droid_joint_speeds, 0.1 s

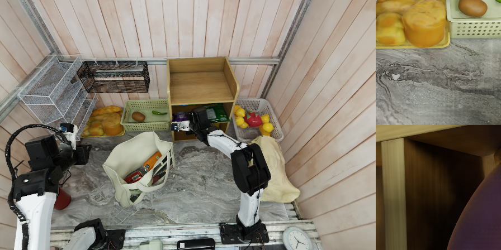R joints 24 109 79 1 -3 -79, 511 -74 172, 78 40 -49, 53 1 85, 70. L joints 14 51 65 -50 11 8, 273 336 294, 81 0 -58, 0 -100 0, 40. Camera -119 -55 879, 64 -3 -77, -4 -100 0

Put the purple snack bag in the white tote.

[0.04, -0.14, -0.13, -0.03, 0.04, 0.03, 0.31, 0.00, 0.00, 0.00, 0.00, 0.00, 0.00, 0.57]
